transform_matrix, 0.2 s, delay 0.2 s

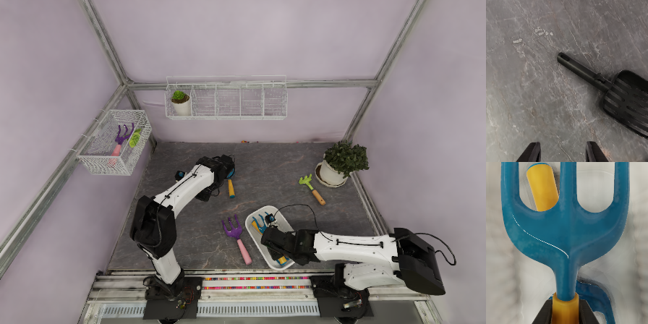R 142 -73 56, 41 19 -89, 42 -91 -1, 20. L 324 239 154, 26 52 -81, 96 -26 14, 37. Camera -112 50 868, 64 0 -77, -1 -100 0
right matrix: 0.811 0.422 0.405 0.142 0.375 -0.906 0.195 -0.073 0.449 -0.006 -0.893 0.056; gripper: 0.020
left matrix: 0.142 0.955 0.259 0.324 0.810 -0.263 0.524 0.239 0.569 0.135 -0.811 0.154; gripper: 0.037

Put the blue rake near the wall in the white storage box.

right matrix: 0.815 0.424 0.395 0.139 0.388 -0.905 0.171 -0.078 0.430 0.014 -0.903 0.047; gripper: 0.000
